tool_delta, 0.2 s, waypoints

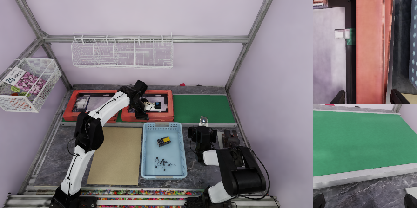R 266 806 474, 27 45 85, 96 -15 -23, 93. L -48 788 559, 37 92 14, 1 15 -99, 57. Camera 873, 1 78 63, 100 -1 0

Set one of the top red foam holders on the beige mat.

L499500502501498499499
